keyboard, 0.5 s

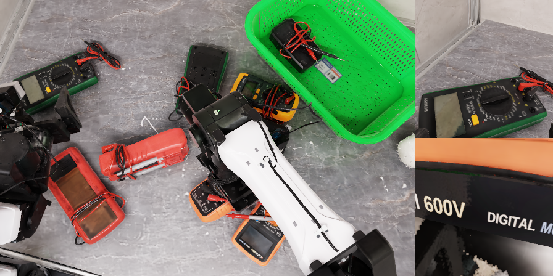R 52 690 110, 12 97 -20, 55 -23 -81, 81. L -325 660 275, -13 27 95, 98 -9 16, 88. Camera 750, 0 96 29, 100 0 0

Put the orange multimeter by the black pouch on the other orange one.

R> r1 x7
